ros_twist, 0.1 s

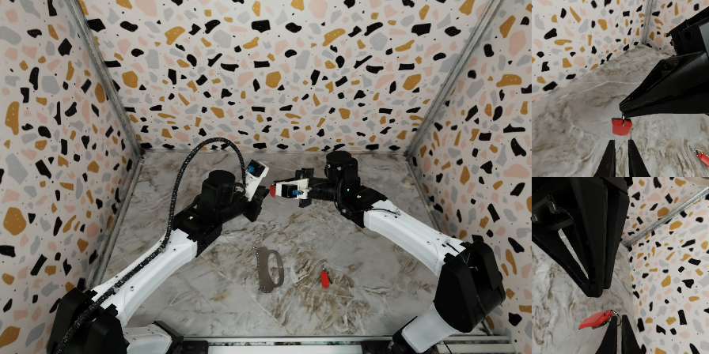R 372 21 264, 38 87 -31, 69 -5 72, 5. L 347 61 263, 66 -65 -37, -70 -72 1, 12. Camera -115 75 875, 64 -2 -77, -1 -100 2

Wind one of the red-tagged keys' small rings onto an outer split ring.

right_twist: {linear: {x: -0.004, y: -0.003, z: 0.010}, angular: {x: 0.07, y: -0.11, z: 0.21}}
right_gripper: {position: 0.000}
left_twist: {linear: {x: 0.018, y: -0.030, z: 0.014}, angular: {x: -0.02, y: -0.03, z: 0.04}}
left_gripper: {position: 0.011}
